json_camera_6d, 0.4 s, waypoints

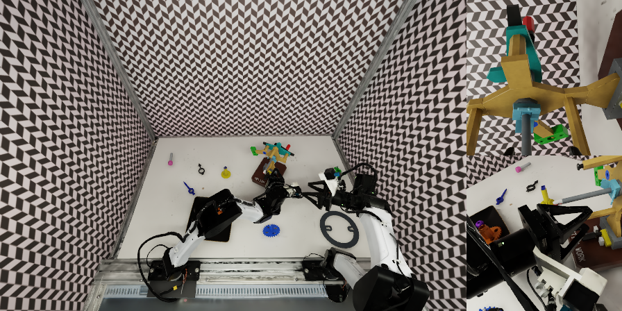R 295 135 744, -78 -17 60, 59 -49 64, 56. L 195 82 890, 18 -71 68, -9 68 73, 35. Camera 881, -2 -63 -78
{"right": {"position": [0.295, 0.135, 0.744], "rotation": [-0.186, -0.857, -0.480, 0.593, -0.487, 0.641], "gripper": 0.056}, "left": {"position": [0.195, 0.082, 0.890], "rotation": [0.980, 0.191, -0.061, -0.086, 0.677, 0.730], "gripper": 0.035}}

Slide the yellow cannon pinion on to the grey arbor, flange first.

{"right": {"position": [0.295, 0.135, 0.744], "rotation": [-0.185, -0.857, -0.482, 0.592, -0.489, 0.641], "gripper": 0.056}, "left": {"position": [0.152, 0.112, 0.859], "rotation": [0.928, 0.372, -0.018, -0.290, 0.752, 0.591], "gripper": 0.035}}
